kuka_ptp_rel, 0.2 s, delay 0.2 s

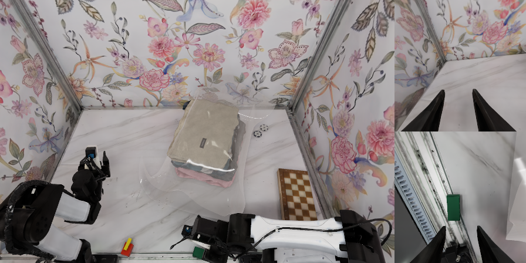R joints 78 62 35 -49 2 6, 45 -109 66, 9 23 -97, 95 -32 1, 57. L joints -4 91 10 74 -16 9, 359 326 142, 97 21 -10, 19 -96 -19, 51. Camera -133 -67 876, 64 0 -77, 0 -100 -1

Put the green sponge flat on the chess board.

R: PTP_REL {A1 0.03, A2 -0.08, A3 -0.07, A4 0.05, A5 0.04, A6 0.10}
R: GRIP(56.8)
L: GRIP(50.1)
